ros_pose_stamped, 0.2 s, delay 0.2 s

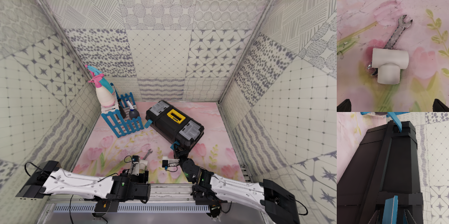R 213 -106 151, 89 40 -20, 25 -7 97, 24. L 94 105 89, 60 -6 -80, -8 -100 2, 88. Camera -47 -60 802, 64 -1 -77, 0 -100 0
right_pose: {position: {x: 0.2133, y: -0.1061, z: 0.1513}, orientation: {x: 0.472, y: 0.614, z: 0.558, w: 0.298}}
right_gripper: {position: 0.0245}
left_pose: {position: {x: 0.0936, y: 0.1054, z: 0.0890}, orientation: {x: 0.948, y: -0.032, z: 0.315, w: 0.022}}
left_gripper: {position: 0.0877}

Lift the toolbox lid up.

right_pose: {position: {x: 0.2132, y: -0.1062, z: 0.1511}, orientation: {x: 0.472, y: 0.613, z: 0.558, w: 0.298}}
right_gripper: {position: 0.0236}
left_pose: {position: {x: 0.1010, y: 0.1107, z: 0.0917}, orientation: {x: 0.939, y: -0.031, z: 0.341, w: 0.014}}
